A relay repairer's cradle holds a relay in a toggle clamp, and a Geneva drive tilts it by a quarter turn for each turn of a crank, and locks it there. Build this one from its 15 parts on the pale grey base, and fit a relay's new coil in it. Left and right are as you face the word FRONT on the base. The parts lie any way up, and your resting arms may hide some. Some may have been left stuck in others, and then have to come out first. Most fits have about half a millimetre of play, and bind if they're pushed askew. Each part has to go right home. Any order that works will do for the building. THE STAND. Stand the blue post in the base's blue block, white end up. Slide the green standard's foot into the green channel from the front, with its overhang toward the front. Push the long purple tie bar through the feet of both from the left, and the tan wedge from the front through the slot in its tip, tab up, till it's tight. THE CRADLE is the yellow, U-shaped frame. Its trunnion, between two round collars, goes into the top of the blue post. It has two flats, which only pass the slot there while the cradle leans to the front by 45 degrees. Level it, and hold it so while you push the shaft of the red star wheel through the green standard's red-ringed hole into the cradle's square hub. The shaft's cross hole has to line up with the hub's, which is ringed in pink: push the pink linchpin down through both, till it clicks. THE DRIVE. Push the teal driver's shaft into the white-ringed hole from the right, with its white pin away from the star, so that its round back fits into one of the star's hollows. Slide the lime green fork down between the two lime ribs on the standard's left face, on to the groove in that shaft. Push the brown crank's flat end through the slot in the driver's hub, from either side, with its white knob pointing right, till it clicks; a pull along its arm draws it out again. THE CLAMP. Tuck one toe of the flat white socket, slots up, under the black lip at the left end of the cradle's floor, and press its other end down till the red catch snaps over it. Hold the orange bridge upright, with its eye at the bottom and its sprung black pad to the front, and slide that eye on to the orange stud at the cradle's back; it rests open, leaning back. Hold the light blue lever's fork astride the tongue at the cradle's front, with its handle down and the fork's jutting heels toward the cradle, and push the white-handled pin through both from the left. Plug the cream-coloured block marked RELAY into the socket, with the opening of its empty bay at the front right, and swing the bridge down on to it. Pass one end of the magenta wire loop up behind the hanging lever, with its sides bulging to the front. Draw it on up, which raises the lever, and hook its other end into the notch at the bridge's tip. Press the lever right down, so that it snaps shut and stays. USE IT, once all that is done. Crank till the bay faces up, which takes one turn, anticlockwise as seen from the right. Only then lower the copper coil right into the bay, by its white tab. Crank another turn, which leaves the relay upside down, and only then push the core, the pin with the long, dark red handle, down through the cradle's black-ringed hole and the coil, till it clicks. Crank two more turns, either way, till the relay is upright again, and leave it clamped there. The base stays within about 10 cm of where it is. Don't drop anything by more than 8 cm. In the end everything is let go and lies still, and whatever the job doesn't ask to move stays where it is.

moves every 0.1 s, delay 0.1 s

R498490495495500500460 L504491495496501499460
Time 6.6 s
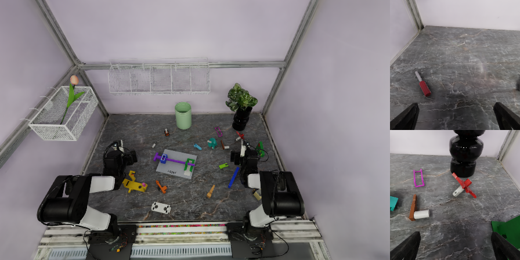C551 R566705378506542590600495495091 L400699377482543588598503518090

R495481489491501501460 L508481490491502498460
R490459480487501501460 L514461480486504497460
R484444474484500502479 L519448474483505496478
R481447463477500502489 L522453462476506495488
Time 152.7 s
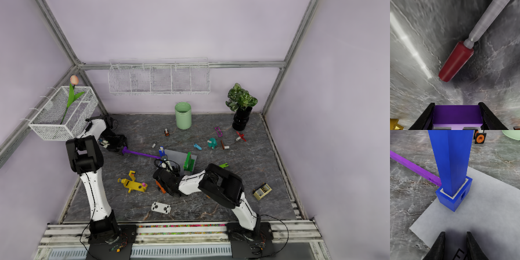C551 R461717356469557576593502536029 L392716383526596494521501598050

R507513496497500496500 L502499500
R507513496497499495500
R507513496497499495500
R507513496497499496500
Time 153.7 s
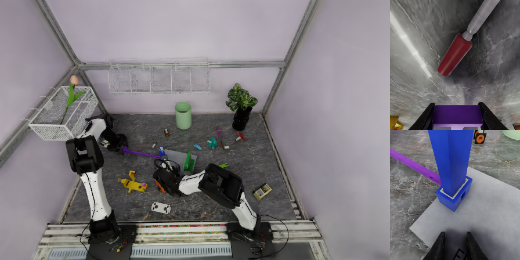C551 R461717356469557576593502536029 L393715383527596494521500598050

R507513496497499495500 L502503500
R507513496497499495500 L503503500
R507513496497499496500 L504505499499502499490
R507513496497499496500 L507505498
R507513496497499496500 L509506499498503499490
R507513495497499496500 L508506499498503500490
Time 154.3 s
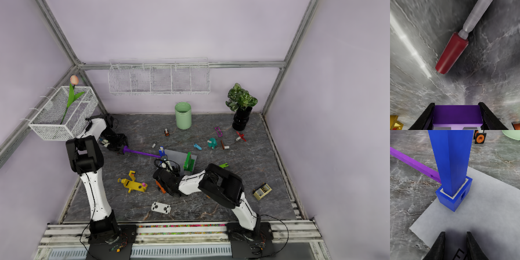C551 R461717356469557576593502536029 L393715384527596495522499598050

R507513496497500496500 L507506498498502500490
R507513496497500496500 L507506497498502499490
R507513496497499495500 L507507497498502499490
R507513496497499495500 L507507497498502499490
R507513496497499495500 L507507497498502499490
R507513496497499496500 L507507497498502499490
R507513496497499496500 L506507497498502499490
R507513496497499496500 L506507496498501499490
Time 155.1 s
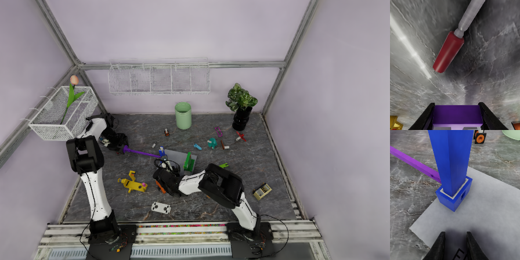C551 R461717356469557576593502536029 L393714384526596495522499597050

R507513495497499496500 L506506496497501499490
R507513495497499496500 L505504496
R507513495497500496500 L497501498
R507513496497500496500 L492499498
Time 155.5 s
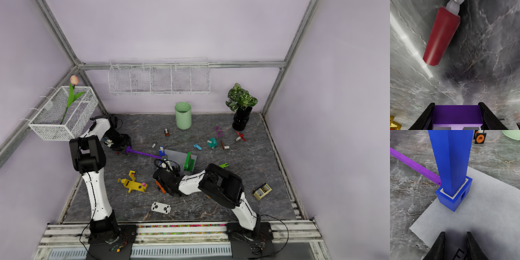C551 R461717356469557576593502536029 L397716384527596493525500597050

R507513496497499496500 L492499498
R507513496497499495500 L492498498
R507513496497499495500 L493498499
R507513496497499496500 L495498499
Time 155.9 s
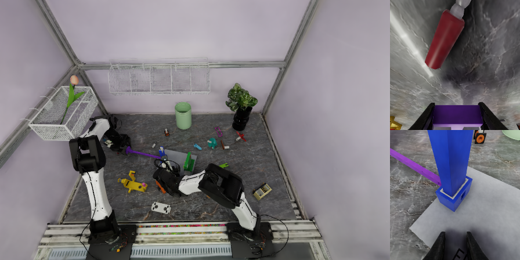C551 R461717356469557576593502536029 L397716384528596493524501597050

R507513496497500496500 L498498499
R507513495497499496500
R507513495497499496500
R507513496497499495500 L503500500501500500490
R507513496497499495500 L506500501
R507513496497500496500 L509500500
R507513496497499496500 L511500499501499500490
R507513496497499496500 L512500497
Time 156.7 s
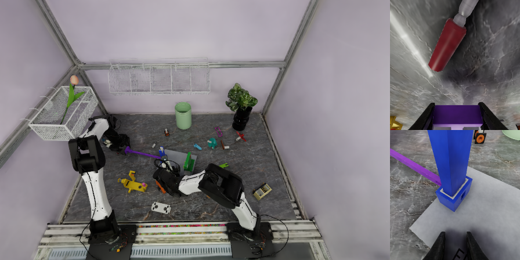C551 R461717356469557576593502536029 L396716384528596492523501597050

R507513496497499495500 L513498498
R507513495497499496500 L513495500504499501490
R507513496497499496500 L512493502505500503490
R507513496497500496500 L519493501505500503490
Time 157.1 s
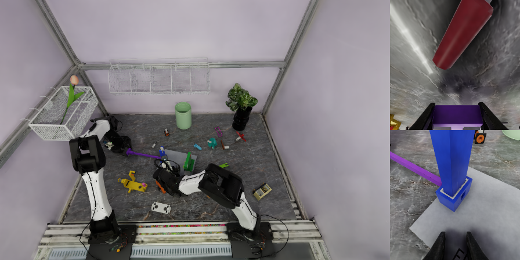C551 R461717356469557576593502536029 L398718381530595491521503598050

R507513496497500496500 L526493500504501502490
R507513495497499496500 L531494498504500502490
R507513496497499495500 L537496496503500501490
R507513496497499495500 L542497495
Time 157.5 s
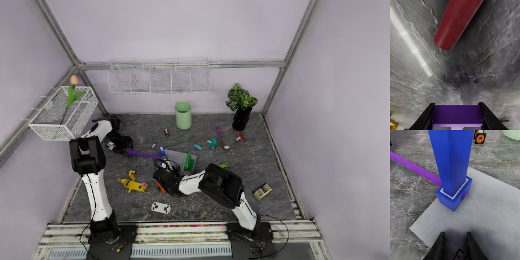C551 R461717356469557576593502536029 L401717381526596493521501598050

R507513496497499496500 L546497494
R507513496497499496500 L549497493501500496490
R507513496497499496500 L551497491500500494490
R507513495497499496500 L546497493500500493490
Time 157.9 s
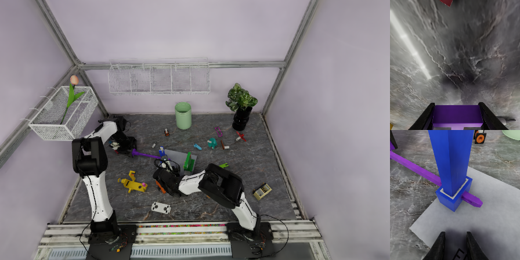C551 R461717356469557576593502536029 L407717380522597494521501598050

R507513495497499496500 L546497493500500493490
R507513495497499496500 L546497492500500492490
R507513496497500496500 L548497492500500491490
R507513496497500496500 L545497493500501491490
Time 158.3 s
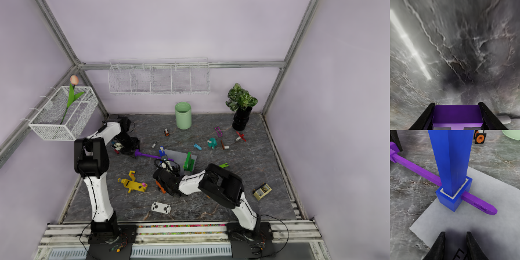C551 R461717356469557576593502536029 L411716379520598494521501598050

R507513496497499495500 L544497493500500490490
R507513496497499495500 L544497493500500490490
R507513496497499495500 L542497493500500490490
R507513496497499496500 L543497493500501490490
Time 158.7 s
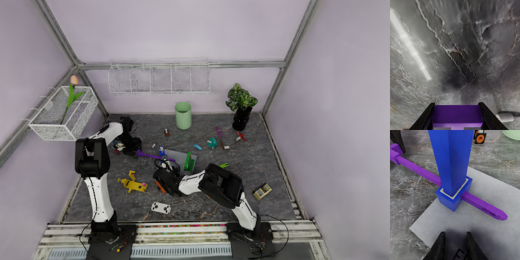C551 R461717356469557576593502536029 L414716378519598494521502598050

R507513496497499496500 L543497493500501491490
R507513495497499496500 L542497494500501491490
R507513495497499496500 L538498494500501491490
R507513496497500496500 L532498495500501492490
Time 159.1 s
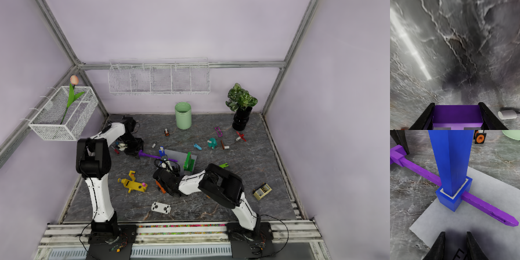C551 R461717356469557576593502536029 L417716377519598494521502598050

R507513496497500496500 L529498495500500492490
R507513496497499495500 L528498495500500492490
R507513496497499495500 L527498495500500492490
R507513496497499496500 L527498495500500492490
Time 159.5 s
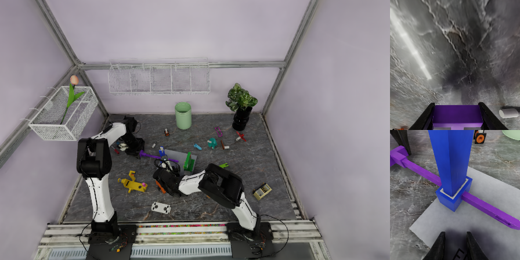C551 R461717356469557576593502536029 L418716377519598494522502598050

R507513496497499496500 L527498495500500492490
R507513495497499496500 L526498496500501492490
R507513495497499496500 L524498497500501492490
R507513496497500496500 L522498497500501492490
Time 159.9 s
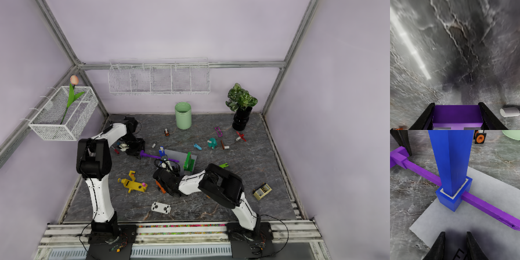C551 R461717356469557576593502536029 L419716377519598495521501598050

R507513496497500496500 L520498497500501492490
R507513496497499495500 L520498498500501493490
R507513496497499495500 L519498498499501493490
R507513496497499495500 L519498498499501493490
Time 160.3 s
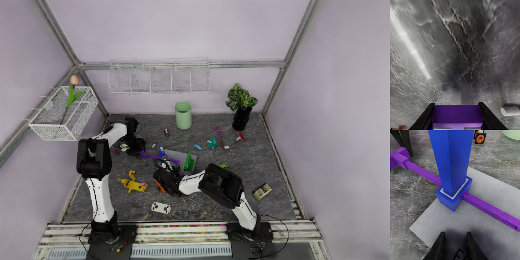C551 R461717356469557576593502536029 L419716377519598495521501598050

R507513496497499496500 L519498498500501493490
R507513496497499496500 L519498498500501493490
R507513496497499496500 L519498498499501493490
R507513495497499496500 L519498498499501493490
R507513495497500496500 L519498498500501493490
R507513495497500496500 L519498498500501493490
R507513496497499495500 L519498498499501493490
R507513496497499495500 L511498499500501497507
R507513496497499496500 L503498500500502501500
R507513496497499496500 L503499500
R507513496497500496500 L503498501500503502500
R507513496497499496500 L503498501500503502500
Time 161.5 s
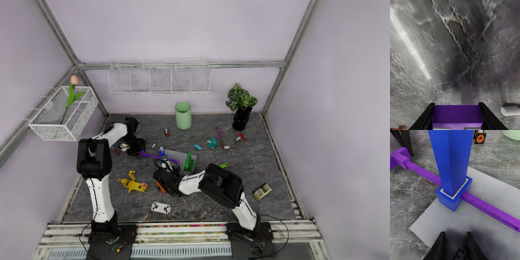C551 R461717356469557576593502536029 L420716377519598495521501598050

R507513496497499496500 L502498501
R507513496497499496500 L497498501500501502500
R507513495497499496500 L495499502501499502500
R507513495497499495500 L498499503
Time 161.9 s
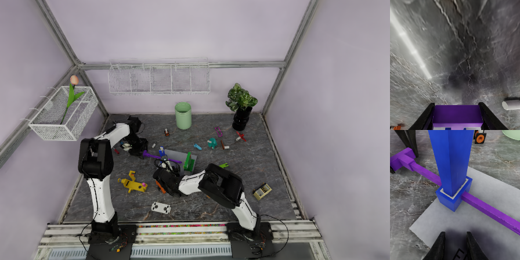C551 R461717356469557576593502536029 L423716377519598495523501597050

R507513496497500496500 L502500502501499501500
R507513496497500496500 L503499501
R507513496497500496500 L501500502
R507513496497499495500 L500500501
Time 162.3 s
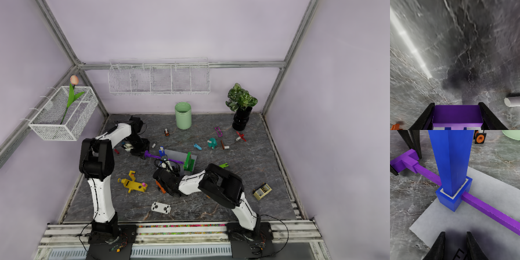C551 R461717356469557576593502536029 L426716376520598494524501597050

R507513496497499496500 L501499502
R507513496497499496500 L499499502
R507513496497499496500 L500499502502499502500
R507513496497499496500 L502499501
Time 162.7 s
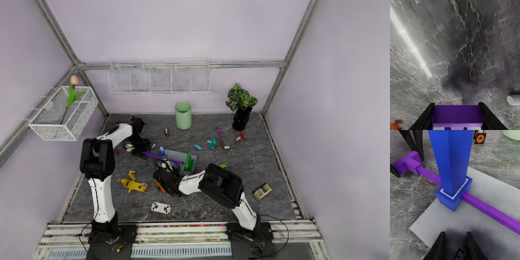C551 R461717356469557576593502536029 L427716376520598494524502597050

R507513496497499496500
R507513495497499496500
R507513495497499496500 L499499502
R507513495497499496500 L498499502
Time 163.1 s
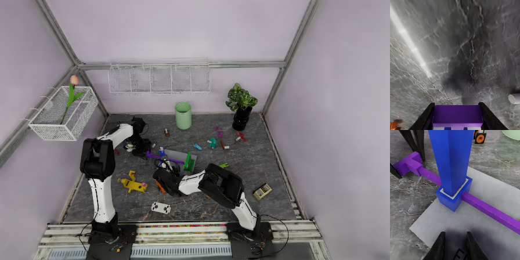C551 R461717356469557576593502536029 L428716375520598494523502597050

R507513496497500496500 L498499502
R507513496497500496500 L497499503
R507513496497499495500 L496499503
R507513496497499495500 L496499503
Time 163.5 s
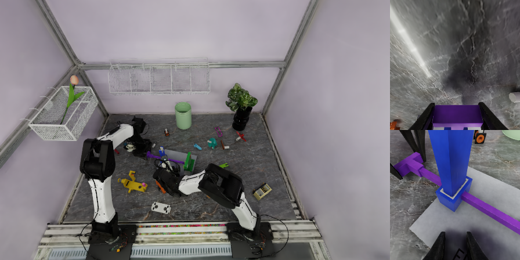C551 R461717356469557576593502536029 L428716375520598494523501597050

R507513496497499495500 L496499503
R507513496497499496500 L497499503
R507513496497500496500 L497499503
R507513496497499496500 L497499503
R507513496497499496500 L497499503
R507513496497499495500 L500500502
R507513495497499496500 L502500502
R507513495497499496500 L504500502502500502500
R507513496497499496500 L505500501
R507513496497500496500 L505500500
R507513496497500496500 L505500500
R507513496497499495500 L506500500
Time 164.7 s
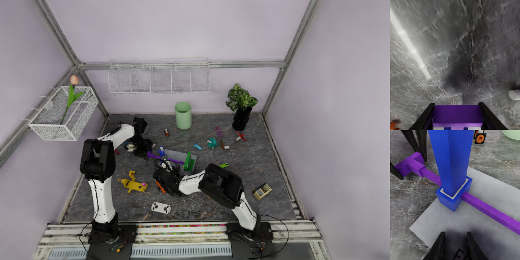C551 R461717356469557576593502536029 L429716375518598495523500597050

R507513496497499495500 L507500499
R507513496497499496500 L507501499
R507513495497499496500 L506501500
R507513495497499496500 L505501500
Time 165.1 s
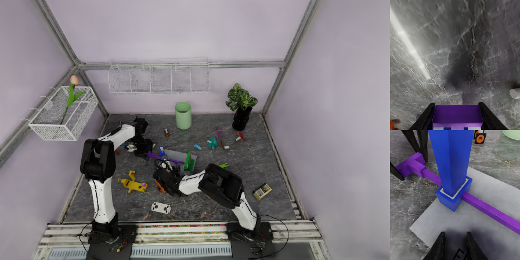C551 R461717356469557576593502536029 L430716375517598496523500597050

R507513495497499496500 L504500500
R507513496497500496500 L504501500
R507513496497500496500 L504501500
R507513496497499495500 L504500500
R507513496497499495500 L504500500
R507513496497499496500 L503500501
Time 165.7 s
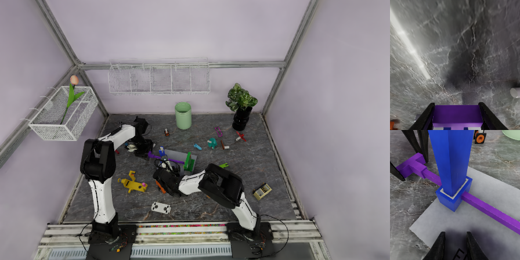C551 R461717356469557576593502536029 L430716375517598496523500597050

R507513496497499496500 L502501501
R507513496497499496500
R507513495497499496500
R507513496497500496500
R507513496497500496500 L506500500
R507513496497499495500 L511500500501500499500
R507513496497499495500 L514500499
R507513496497499495500 L516500498
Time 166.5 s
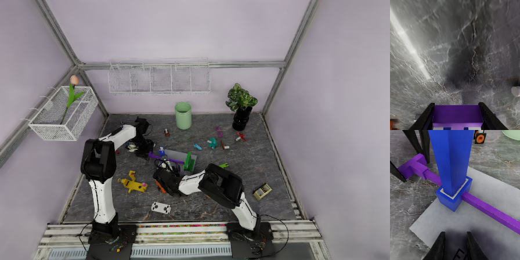C551 R461717356469557576593502536029 L431716375516599496522500597050

R507513496497499496500 L517499498
R507513496497499496500 L518499498500500497500
R507513495497499496500 L517499497500500497500
R507513495497499496500 L517500497500499497500
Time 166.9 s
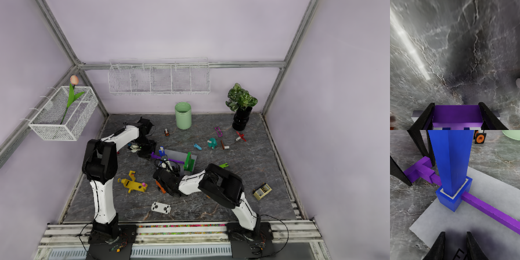C551 R461717356469557576593502536029 L435716374515599496523500597050

R507513495497500496500 L517499497500500497500
R507513496497500496500 L516499497500500497500
R507513496497499495500 L513499498499500497500
R507513496497499495500 L512499499499500497500
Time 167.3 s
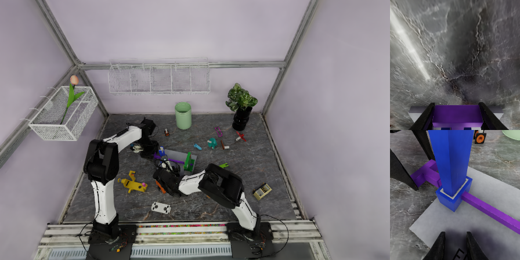C551 R461717356469557576593502536029 L438716373515599496523500597050

R507513496497499496500 L511499499499500497500
R507513496497499496500 L510499499
R507513496497499496500 L510499499
R507513496497499496500 L506500499
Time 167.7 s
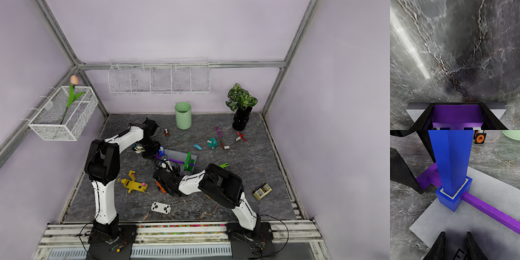C551 R461717356469557576593502536029 L441716372515599496523500597050

R507513496497500496500 L503500500499500499500
R507513495497500496500 L503500500
R507513495497499495500 L503500500
R507513496497499495500 L503500500
R507513496497499495500 L503500500
R507513496497499496500 L503500500
R507513496497499496500 L503500500
R507513496497499496500 L503500500
R507513495497499496500 L503500500
R507513496497500496500 L503500500
R507513496497500496500 L503500500
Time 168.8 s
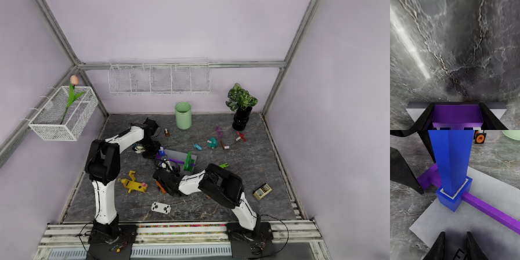C551 R461717356469557576593502536029 L441716372515599496523501597050

R507513496497499496500 L503500500
R507513496497499495500 L503500500
R507513496497499495500 L503500500
R504502498498500497500 L501500500500500499514
R501491500500500500500 L500500499500500500514
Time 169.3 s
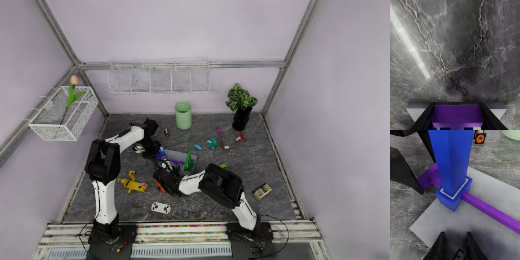C551 R461717356469557576593502536029 L442716372516599496523501597052

R504487493500500499500 L495495500500500502509
R507483487 L483490501500498505500
R514475476499500498500 L477483503500497506500
R520467466498499498500 L475479501500497507500
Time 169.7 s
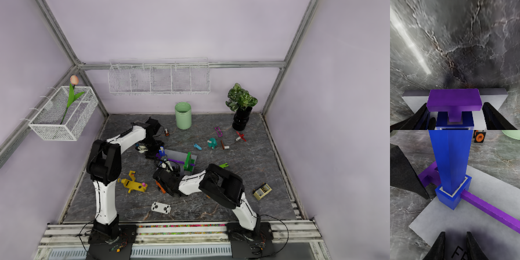C551 R462717355471558576593500536029 L446713372520598495525500597063

R524465464497496499500 L475480500501499508500
R526462468498494501500 L474482499502502508500
R524460472498493504500 L474483499504503509500
R512463482500494506500 L475485500505502508500
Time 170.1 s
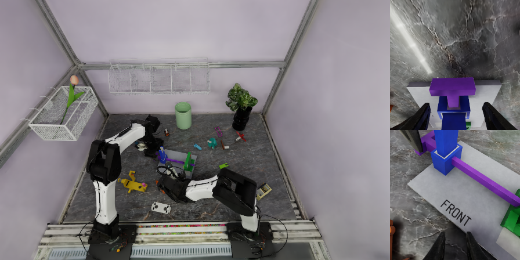C551 R473715342474567569591493541029 L446710372520598494527500596063

R512469484499492506500 L475485502508505509500
R517475485498489505500 L474486502510508510500
R527477482496487503500 L473489500512510511500
R516474488499489505500 L474493501510508511500
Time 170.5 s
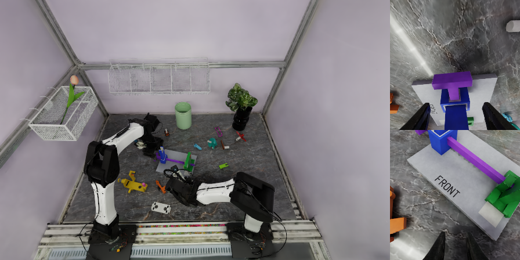C551 R482713335471573562587493549029 L445706372519598498534496594063

R516474491499489505500 L475492502511508511500
R519480490498488504500 L475491505513509511500
R529483487496486502500 L474490504514511511500
R518481492498489504500 L475489505513508510500
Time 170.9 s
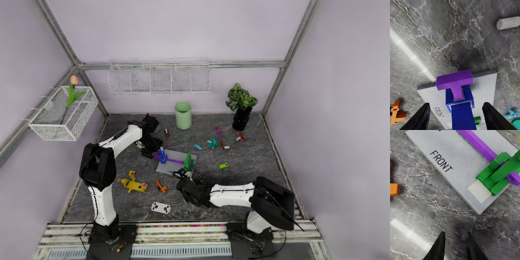C551 R492713329468578553581494558029 L444705371516599503544490589063

R516482490498488504500 L474489505513508510500
R519485487497486503500 L473490503513509511500
R528487484496485502500 L472490500513511511500
R518484488499487503500 L473490501511508511500
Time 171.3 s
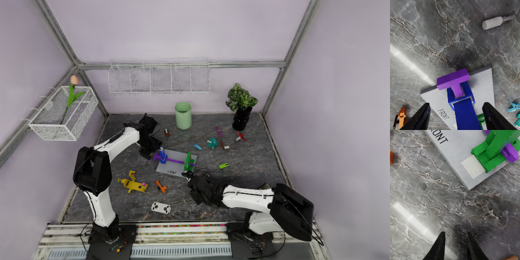C551 R503713325466584543575497566029 L442703371515598510553483583063

R517485487499486503500 L472489502512508511500
R521487485498485502500 L470490501512508511500
R530488483497485502500 L467490499513510511500
R519486488499487503500 L469490502512506510500
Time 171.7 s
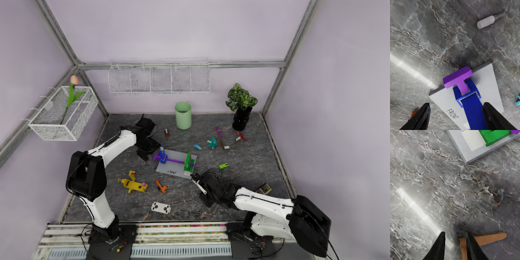C551 R513713320464587533568500574029 L440701369514598516563479575063

R517485489501487503500 L468487502514509511500
R519483492502487503500 L465486500517511512500
R514482497504490504500 L461484496518515513500
R504484499505492505500 L460480496520516513500
